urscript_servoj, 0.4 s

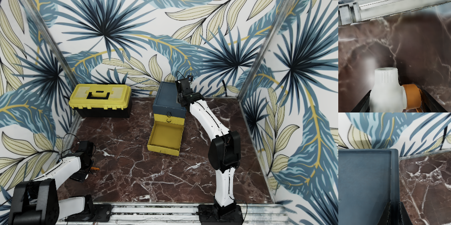R joints 22 117 111 -40 25 23, 535 -164 239, 74 -14 -66, -19 -98 -1, 11. L joints 5 73 29 -39 -27 -73, 180 394 31, 6 44 -89, 98 -19 -3, 66. Camera -102 -60 920, 61 0 -79, 0 -100 1
servoj([0.3826, 2.0405, 1.9377, -0.6975, 0.4384, 0.4040]) # right
rq_move(225) # right
servoj([0.0944, 1.2721, 0.4984, -0.6726, -0.4689, -1.2655]) # left
rq_move(76) # left

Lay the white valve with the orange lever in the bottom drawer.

rq_move(255) # right
servoj([-0.1342, 1.2427, 0.7117, -0.8157, -0.3952, -1.0401]) # left
rq_move(187) # left
